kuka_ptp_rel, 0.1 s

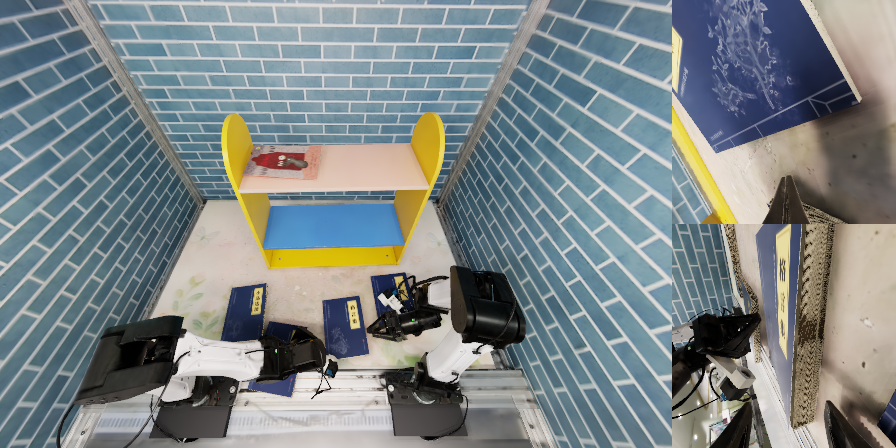R joints -11 101 28 -49 -60 -34, 141 -184 42, -10 90 -42, 2 -42 -91, 51. L joints -80 94 36 -7 -27 46, 128 11 17, 51 -29 -81, -69 42 -59, 0. Camera -57 -58 801, 64 -1 -77, -1 -100 1

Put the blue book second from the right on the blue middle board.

R: PTP_REL {A1 1.63, A2 -0.58, A3 -0.94, A4 3.30, A5 -0.58, A6 3.24}
R: GRIP(51.5)
L: PTP_REL {A1 0.05, A2 -0.18, A3 0.05, A4 -0.08, A5 0.04, A6 0.05}
